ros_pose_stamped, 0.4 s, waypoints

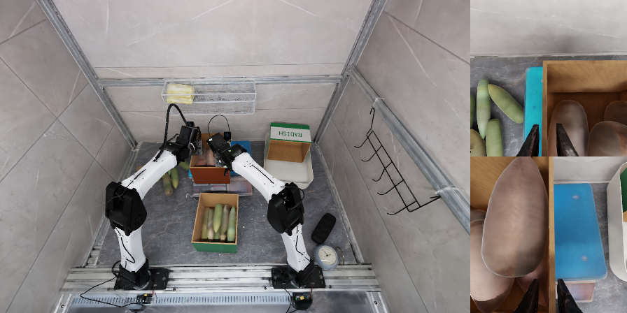R 449 -36 209, 63 -1 -77, -1 -100 0, 20. L 523 126 217, 73 -2 -68, -1 -100 1, 19. Camera -109 -72 913, 63 1 -78, -1 -100 -2
right_pose: {position: {x: 0.4494, y: -0.0357, z: 0.2093}, orientation: {x: 0.942, y: -0.006, z: 0.336, w: 0.003}}
right_gripper: {position: 0.0203}
left_pose: {position: {x: 0.5235, y: 0.1261, z: 0.2170}, orientation: {x: 0.917, y: -0.004, z: 0.399, w: 0.009}}
left_gripper: {position: 0.0194}

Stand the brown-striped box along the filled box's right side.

right_pose: {position: {x: 0.4455, y: -0.0383, z: 0.2136}, orientation: {x: 0.941, y: -0.006, z: 0.339, w: -0.002}}
right_gripper: {position: 0.0032}
left_pose: {position: {x: 0.5191, y: 0.1283, z: 0.2110}, orientation: {x: 0.920, y: -0.007, z: 0.393, w: 0.006}}
left_gripper: {position: 0.0030}
